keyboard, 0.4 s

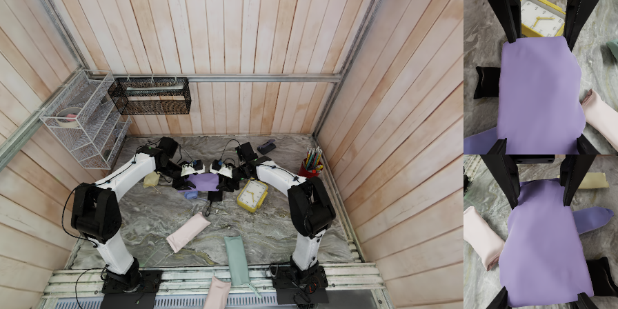R -57 739 454, -80 60 -1, 0 2 100, 52. L -152 735 453, 64 76 1, 4 -1 -100, 57. Camera 880, 0 77 64, 100 0 0

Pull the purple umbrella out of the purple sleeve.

R> d5 s1 x41 L> a5 r1 s2 x3
